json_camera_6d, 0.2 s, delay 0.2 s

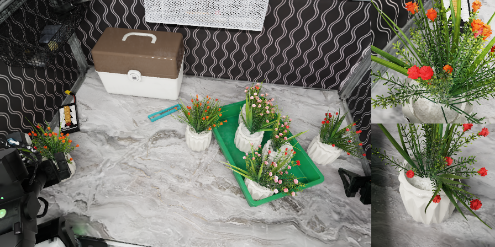R 483 132 656, -6 -43 90, 100 -6 3, 99. L -389 111 644, -31 -24 92, 92 -30 23, 100. Camera 720, 0 -62 -79
{"right": {"position": [0.483, 0.132, 0.656], "rotation": [-0.040, -0.901, -0.432, 0.998, -0.060, 0.033], "gripper": 0.099}, "left": {"position": [-0.389, 0.111, 0.644], "rotation": [-0.222, -0.923, -0.313, 0.924, -0.302, 0.234], "gripper": 0.100}}

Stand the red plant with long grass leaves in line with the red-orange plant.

{"right": {"position": [0.484, 0.111, 0.692], "rotation": [-0.074, -0.919, -0.388, 0.989, -0.117, 0.088], "gripper": 0.100}, "left": {"position": [-0.345, 0.114, 0.627], "rotation": [-0.216, -0.952, -0.216, 0.966, -0.241, 0.092], "gripper": 0.100}}
